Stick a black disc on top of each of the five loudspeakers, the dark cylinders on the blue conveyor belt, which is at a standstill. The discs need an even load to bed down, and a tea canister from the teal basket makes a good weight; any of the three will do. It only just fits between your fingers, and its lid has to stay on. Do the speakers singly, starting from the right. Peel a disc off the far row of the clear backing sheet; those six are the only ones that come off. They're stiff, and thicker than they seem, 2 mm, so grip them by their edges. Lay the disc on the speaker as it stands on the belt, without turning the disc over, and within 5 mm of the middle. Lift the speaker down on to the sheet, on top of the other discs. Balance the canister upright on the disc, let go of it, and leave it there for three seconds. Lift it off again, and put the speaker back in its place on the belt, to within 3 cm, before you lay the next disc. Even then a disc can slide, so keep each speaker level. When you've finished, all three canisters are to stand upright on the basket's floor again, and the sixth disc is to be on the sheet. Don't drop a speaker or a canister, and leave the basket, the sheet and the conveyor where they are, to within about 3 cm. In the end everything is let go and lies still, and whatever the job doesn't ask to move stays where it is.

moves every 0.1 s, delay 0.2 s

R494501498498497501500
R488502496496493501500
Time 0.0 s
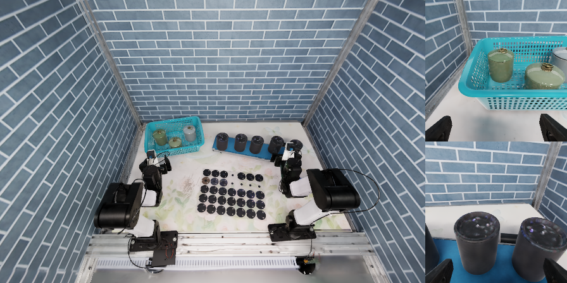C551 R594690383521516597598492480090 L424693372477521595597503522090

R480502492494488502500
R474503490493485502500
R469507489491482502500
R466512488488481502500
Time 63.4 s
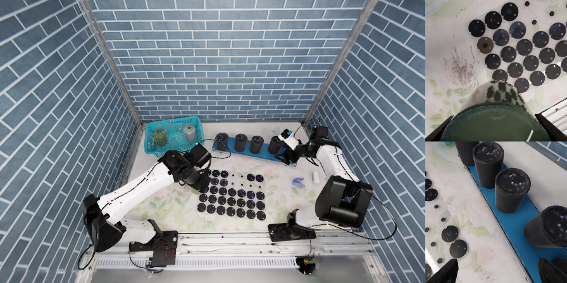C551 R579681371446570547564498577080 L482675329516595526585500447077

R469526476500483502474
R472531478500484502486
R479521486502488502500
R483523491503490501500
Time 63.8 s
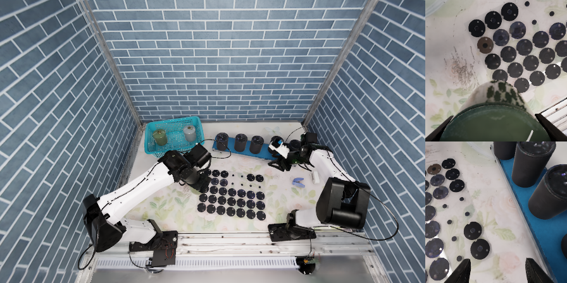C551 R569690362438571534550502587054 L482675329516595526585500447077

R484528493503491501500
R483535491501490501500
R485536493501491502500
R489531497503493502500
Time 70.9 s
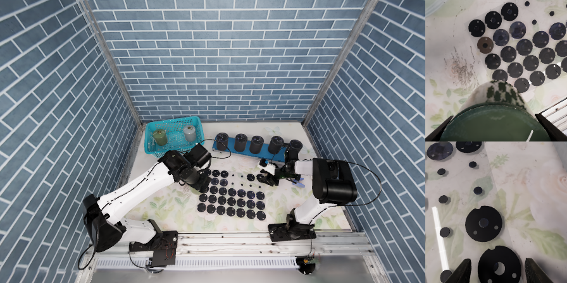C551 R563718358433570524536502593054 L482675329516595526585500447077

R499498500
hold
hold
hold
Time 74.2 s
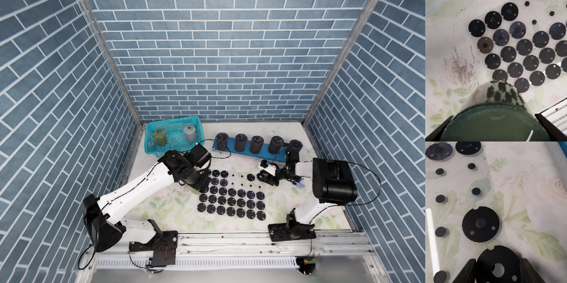C551 R563717359432567531534492594043 L482675329516595526585500447077

R501486511521502493490
R502481514519502494490
R502477514516502496490
R503474513509501498490
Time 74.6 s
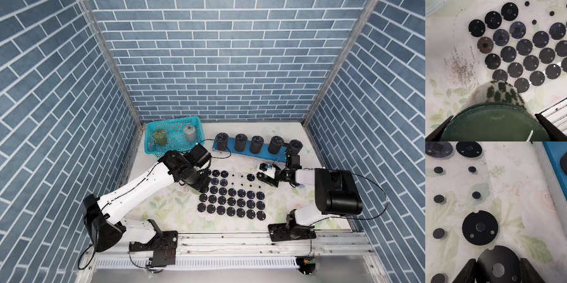C551 R563715359436565542533474591043 L482675329516595526585500447077

R502475509503501500490
R503475507498501501490
R503474505496501502490
R503473502494500503490
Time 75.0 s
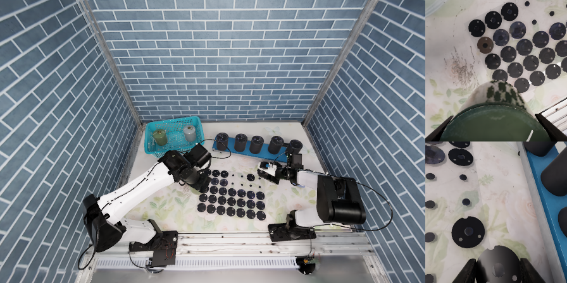C551 R563708362437563545533468589043 L482675329516595526585500447077

R502473500492500503490
R501472499492499504490
R501472497492499504490
R502473497491499504490
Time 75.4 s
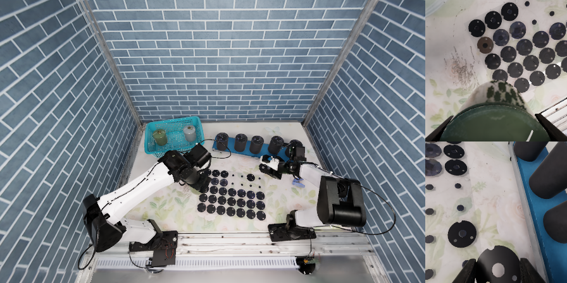C551 R565701364436565542534475590043 L482675329516595526585500447077

R502473497490499504490
R502474499490499504504
R503476500489499504490
R504477501489499504493
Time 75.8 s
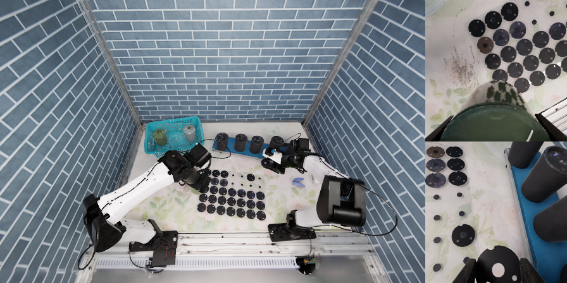C551 R566692366435566538535482592043 L482675329516595526585500447077

R506476503489500504493
R508475507489500504493
R510476511490500504490
R514479517490499503490
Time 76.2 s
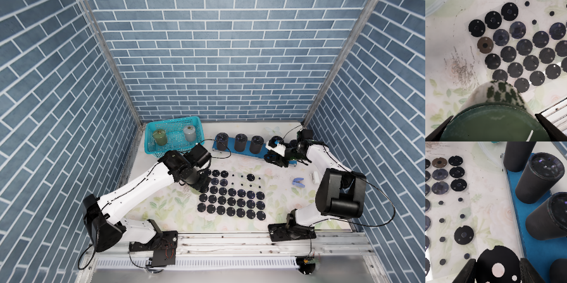C551 R569685370434568533536490593043 L482675329516595526585500447077

R517483521491499503490
R513488516493499503490
R513493517494499503490
R514496520496499503490
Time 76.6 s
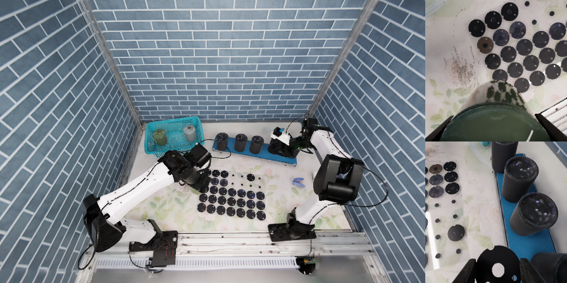C551 R576680380434569529537497593043 L482675329516595526585500447077

R518496529497499502490
R520499531
R519499530
R517500527
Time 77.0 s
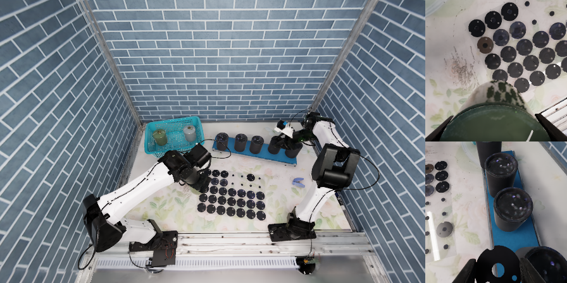C551 R582680390433570527537499593043 L482675329516595526585500447077

R512500517498500502490
R507505510498500502490
R504509505498500503490
R503511506
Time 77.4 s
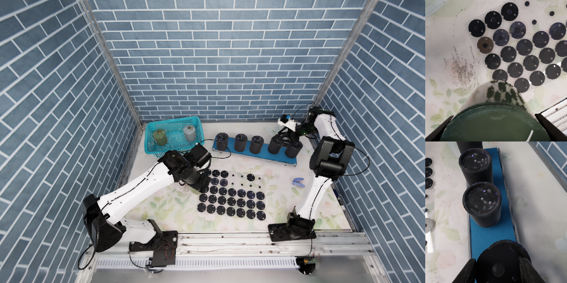C551 R588681398433570527537500593043 L482675329516595526585500447077

R504511507
R503508508
R502503508
R501503506502500501504
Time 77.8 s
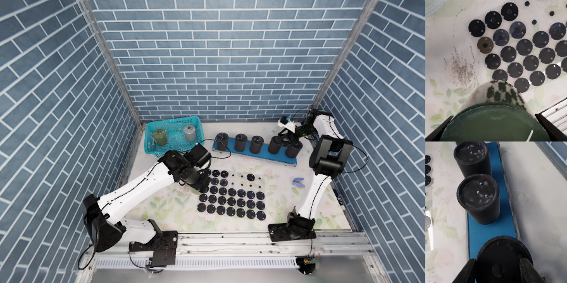C551 R589686400433570525537503593043 L482675329516595526585500447077

R500503504
R500506503501500501490
R500509502
R499509500
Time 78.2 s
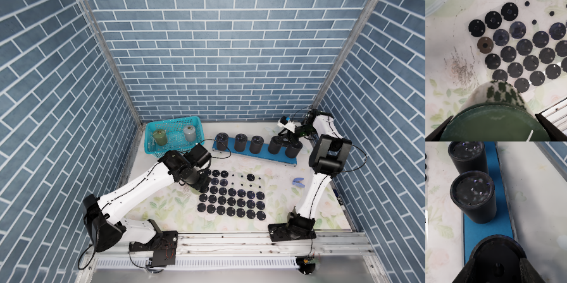C551 R590687401433570526537501593043 L482675329516595526585500447077

R499508499
R499506499
R499504499
R499504499
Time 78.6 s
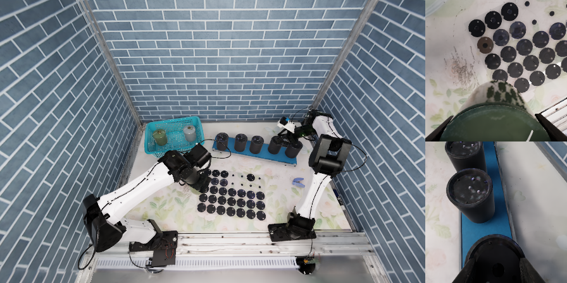C551 R590688401433570526537500593043 L482675329516595526585500447077

R499504499
R499503499
R499502499
hold
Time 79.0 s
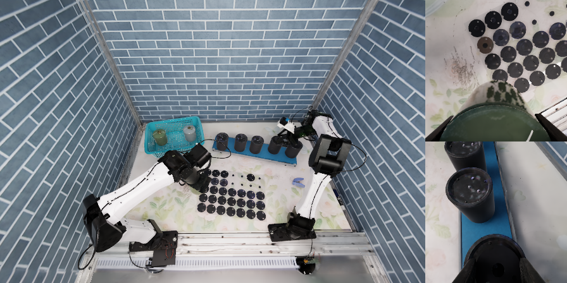C551 R590689401433569526537501593043 L482675329516595526585500447077

hold
hold
hold
R499500499
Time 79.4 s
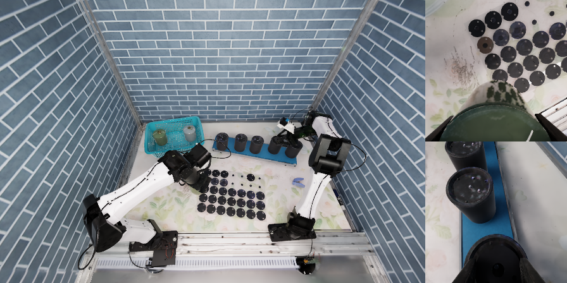C551 R589689401432569526537502593043 L482675329516595526585500447077

R498501499
R498500499
hold
R499497501
R499497501
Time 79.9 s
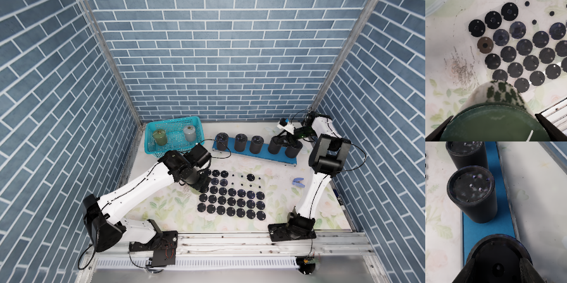C551 R589690401432569525537503593043 L482675329516595526585500447077

R499497500
R499497500
R499497500
R499496500
R500496500
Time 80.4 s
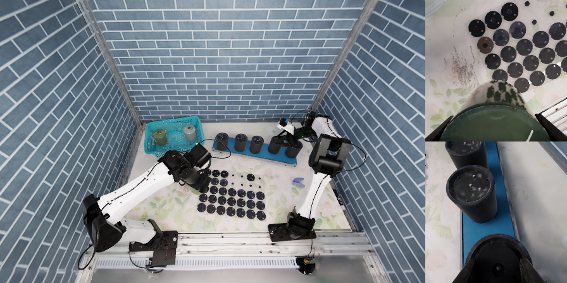C551 R589690401432569525537503593043 L482675329516595526585500447077

R500496500
R500497500
R500497500
R500497500
R500497500501500500540
R500497500501500500540
R500497500501500500526
R500498500
hold
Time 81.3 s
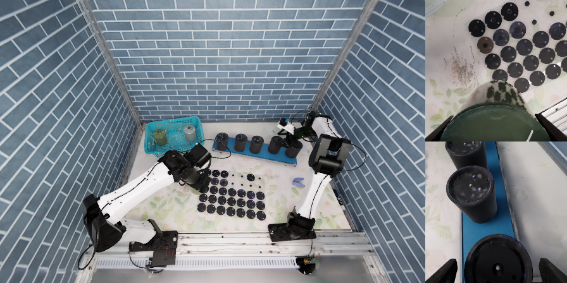C551 R589690401432569525537502593083 L482675329516595526585500447077

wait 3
R499504500499500498500
R499507500498500495500
R500510500497500493500
R501511500496500491500
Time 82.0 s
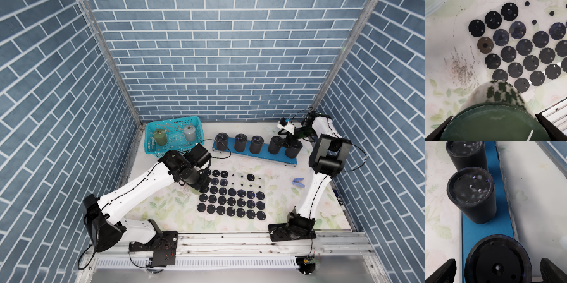C551 R589690401432569526537502593084 L482675329516595526585500447077

R501510500497500492500
R502511500496500491500
R503512500496501490500
R503512500496501491500
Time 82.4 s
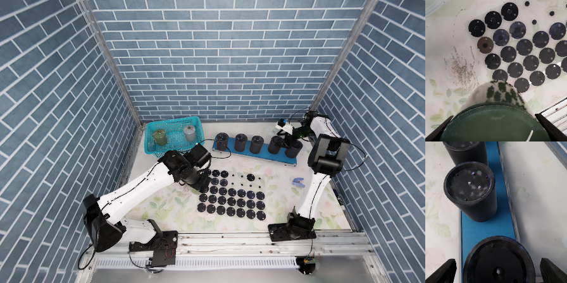C551 R589692401435572524536501593084 L482675329516595526585500447077

R502511500496501491500
R503511500496501492500
R503509500497501493500
R503508500498501494500
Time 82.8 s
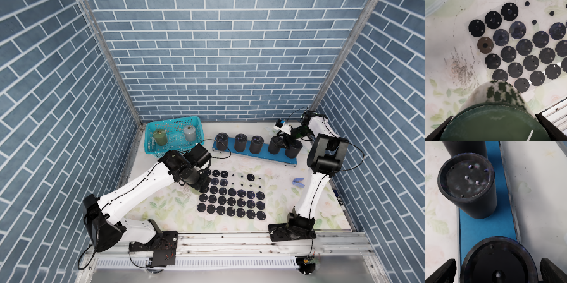C551 R588694401439576522536502593084 L482675329516595526585500447077

R503507500498501495500
R503506499498501496500
R503504500498500496500
R502504500498500496500
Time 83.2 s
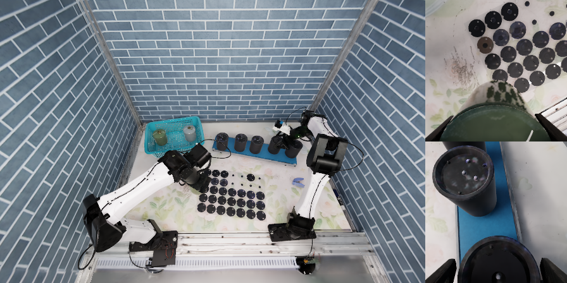C551 R589695401441577522537502593084 L482675329516595526585500447077

R502503500499500497500
hold
hold
hold
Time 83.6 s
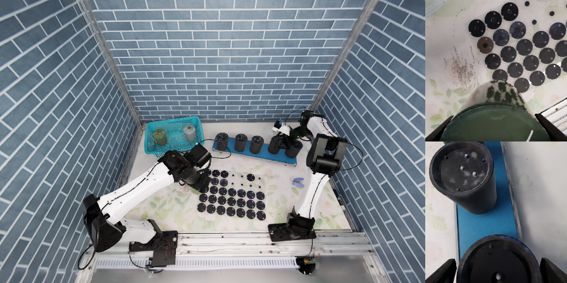C551 R589696401443579521537502593084 L482675329516595526585500447077

hold
hold
R500499500500500500473
R500499500500500500473
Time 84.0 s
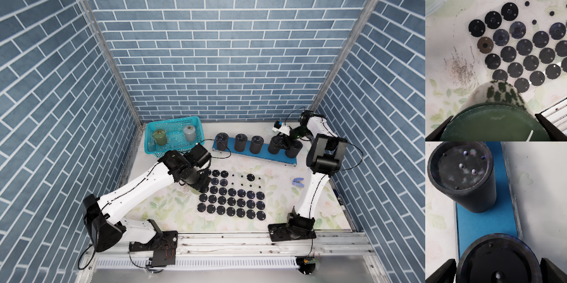C551 R589696401443580521537502593084 L482675329516595526585500447077

R500499500500500500486
R500499500500500501489
R500499500500500501489
R500499500500500500489
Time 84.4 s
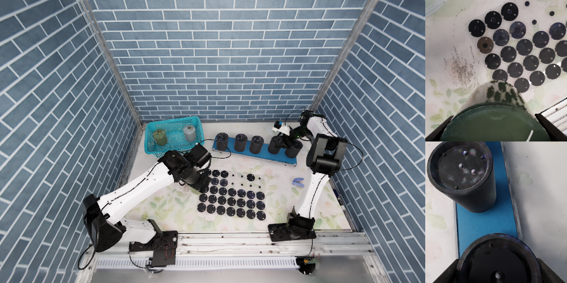C551 R589696401444580521537501593070 L482675329516595526585500447077

R500492500
R500485500
R497471497
R493460494500501502490
R484465481500502502490
R476471469500503502490
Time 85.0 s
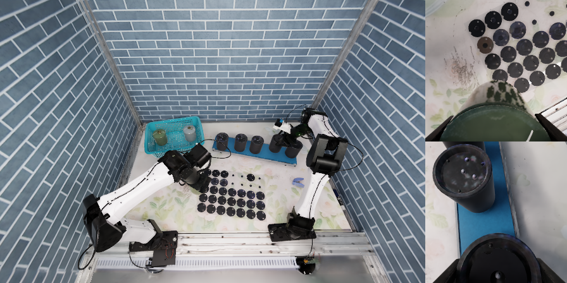C551 R590690401445581521537501593070 L482675329516595526585500447077

R471476462500503502490
R469482465502504501490
R471489471503505501490
R472494472503505501490
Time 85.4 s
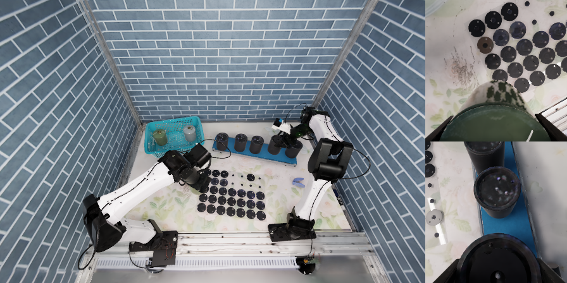C551 R582683389444581520539504592070 L482675329516595526585500447077

R472495474503505501490
R471495476504506501490
R470496477504506501490
R469498477505506501490
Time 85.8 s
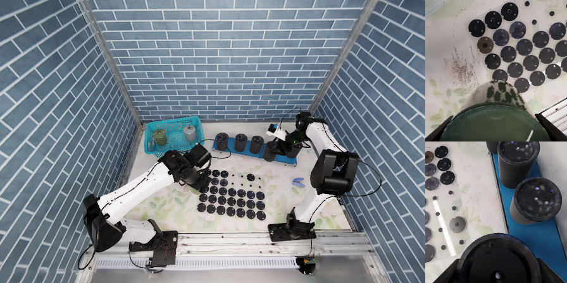C551 R572682377445581521542505591070 L482675329516595526585500447077

R469499479505506501490
R470500480504506501490
R469500482504506501490
R469500482504507501490
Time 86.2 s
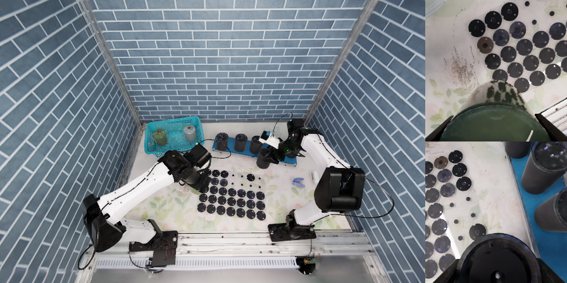C551 R561682366447582522544505589070 L482675329516595526585500447077

R469501482504507501490
R469500482505507501490
R469500484505508502490
R469500484505508502490
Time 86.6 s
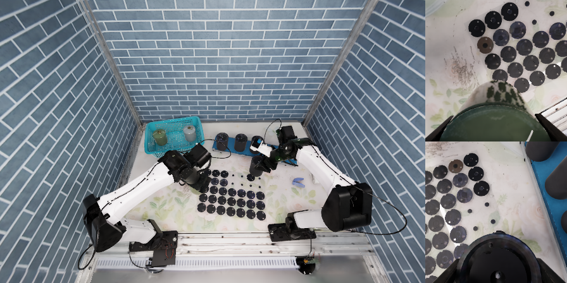C551 R551683355448582523546504589070 L482675329516595526585500447077

R469500485505509502490
R469499486505509502490
R469499487506510503490
R468501488506510503490
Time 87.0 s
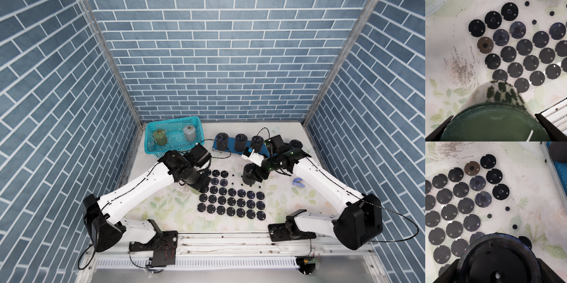C551 R540684345450584523547504588070 L482675329516595526585500447077

R470503491506511504490
R475502498506510504490
R480503503507510505490
R482503507508509506490
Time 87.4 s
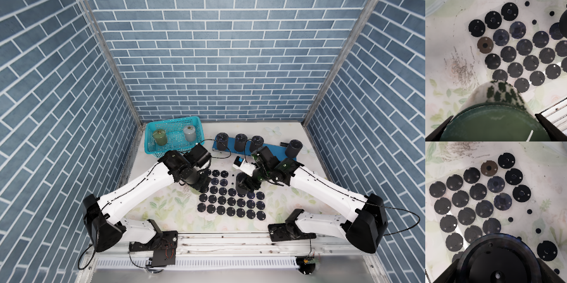C551 R532688335453585524550503587070 L482675329516595526585500447077

R484502508507507506490
R486501510507506506490
R486500512507505506490
R486503510507504506490
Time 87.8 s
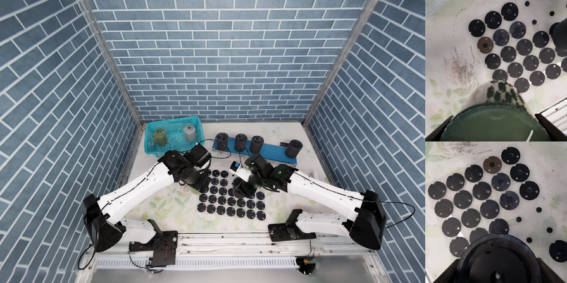C551 R529691333455585527554502584070 L482675329516595526585500447077

R487504509507503506490
R488504510506503505490
R489503511506502505490
R489503512506502506490
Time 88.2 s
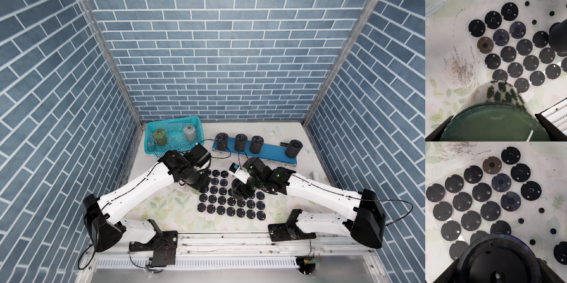C551 R528694332455585528555502583070 L482675329516595526585500447077

R489503511506502506490
R490501511506502505490
R489497512506501505490
R489495512507501505490
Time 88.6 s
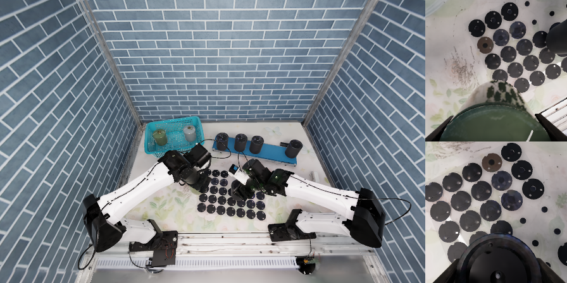C551 R528696332455585528556503583070 L482675329516595526585500447077

R490495511506501505490
R490495511506501505490
R491495510506501505490
R491496509506501505490
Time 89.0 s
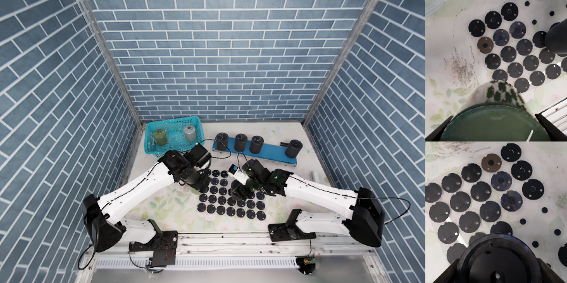C551 R527696333454584529556502583070 L482675329516595526585500447077

R493496508505501504490
R494495506503500504490
R495495505502500503490
R497497503
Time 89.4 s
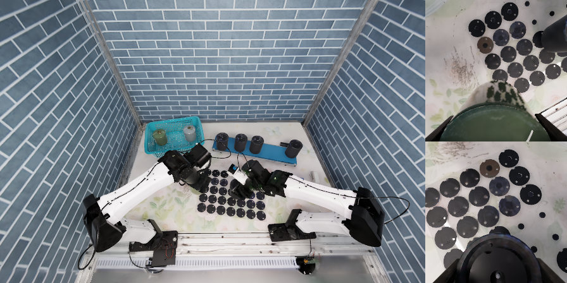C551 R526696334452582532556500583070 L482675329516595526585500447077

R499499501
hold
hold
hold
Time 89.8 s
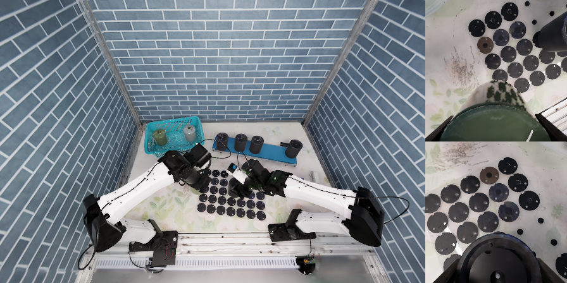C551 R525695335451581533556500583070 L482675329516595526585500447077

R501505500
R501509500
R500510499
R500511499
R500509500
R500509501
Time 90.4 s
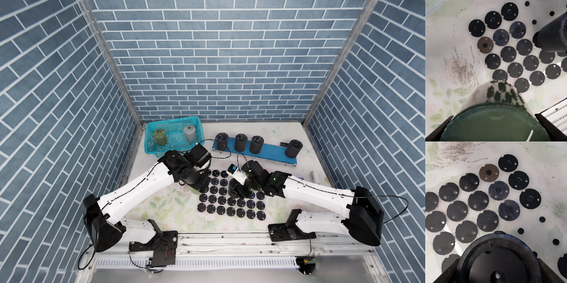C551 R525698335452581533556500583070 L482675329516595526585500447077

R500508501
R499508500
R499508501
R499507501
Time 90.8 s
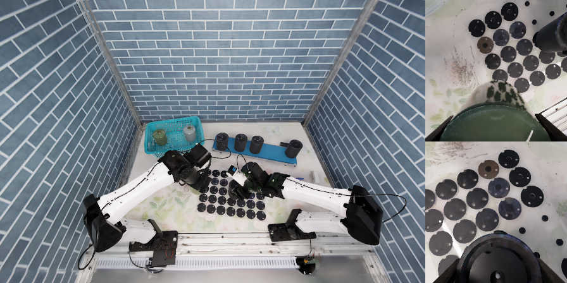C551 R525700335452581533556500583070 L482675329516595526585500447077

R500505500
R500502500
hold
hold
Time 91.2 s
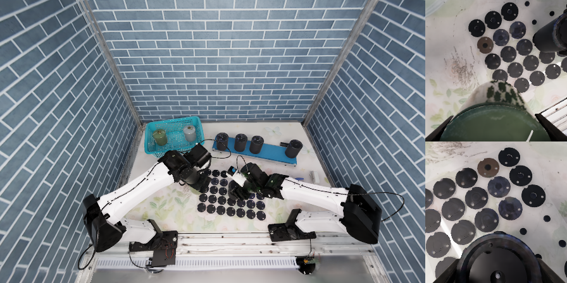C551 R525702335451581533556500583070 L482675329516595526585500447077

hold
hold
hold
hold
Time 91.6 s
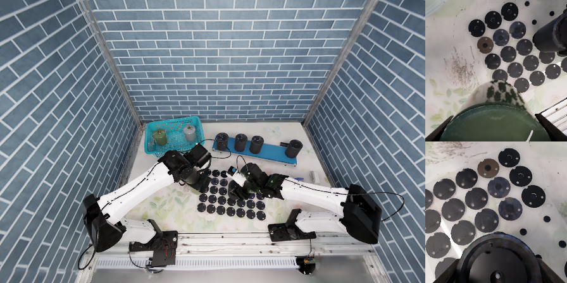C551 R525702335451581533556500583070 L482675329516595526585500447077

R501501499500500500518
R501501499500500500518
R501501499500500499513
R503503498
